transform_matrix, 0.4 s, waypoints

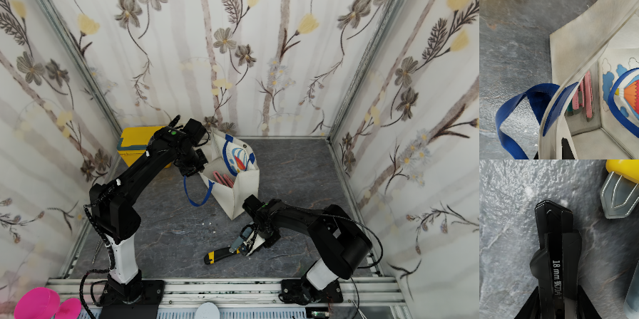R 178 -154 13, -1 -1 -100, 78 62 -2, 32. L 378 98 202, 22 -14 -97, 44 -87 23, 12. Camera -126 -51 892, 63 -1 -78, -1 -100 1
right matrix: -0.624 0.782 -0.009 0.178 0.782 0.623 -0.013 -0.154 -0.005 -0.015 -1.000 0.013; gripper: 0.032
left matrix: 0.869 0.443 0.219 0.378 0.478 -0.867 -0.142 0.098 0.127 0.228 -0.965 0.202; gripper: 0.012

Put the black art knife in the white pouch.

right matrix: -0.609 0.793 0.001 0.179 0.793 0.609 0.005 -0.152 0.003 0.004 -1.000 0.039; gripper: 0.000
left matrix: 0.869 0.443 0.218 0.378 0.477 -0.867 -0.140 0.098 0.127 0.226 -0.966 0.202; gripper: 0.000
